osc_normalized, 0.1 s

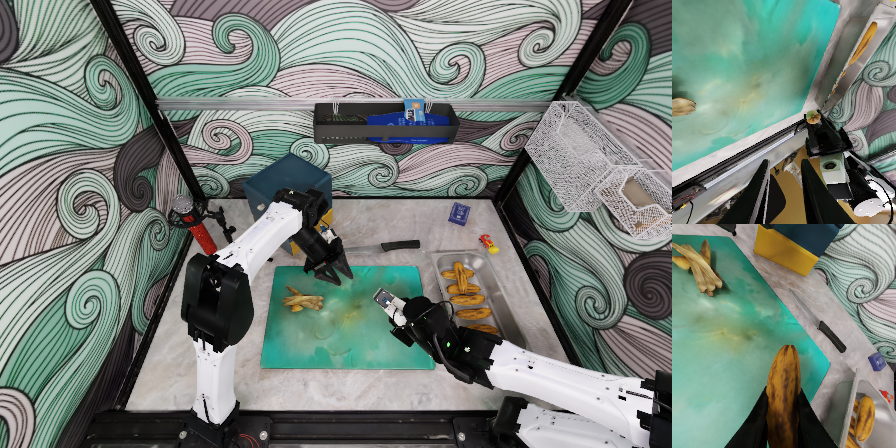R 257 -90 113, 74 30 -60, 63 -63 45, 25. L 305 41 170, -31 -60 -73, 15 -79 59, 32. Camera -58 58 799, 65 0 -76, 0 -100 0

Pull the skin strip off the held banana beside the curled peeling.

[0.000, 0.002, -0.002, 0.000, 0.000, 0.000, 0.49, -0.006, -0.044, -0.006, -0.005, 0.067, 0.052, 0.31]
